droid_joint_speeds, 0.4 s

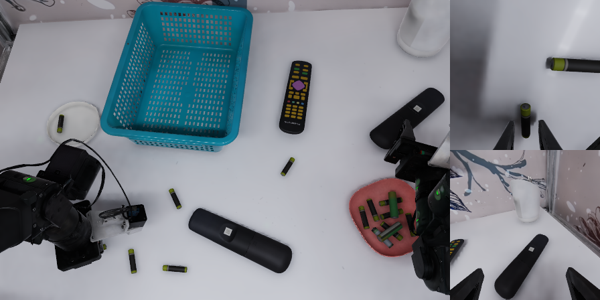R joints 0 87 13 65 15 7, 365 -343 127, 96 -23 -16, -25 -96 -10, 87. L joints -14 77 37 -49 0 55, 182 255 24, -1 0 -100, -94 -35 1, 23. Camera 10 -15 724, 47 4 -88, 3 -100 -3

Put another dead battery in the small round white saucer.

[0.00, 0.00, 0.00, 0.00, 0.00, 0.00, 0.00, 0.00, 0.02, -0.04, 0.06, 0.00, 0.00, 0.74]
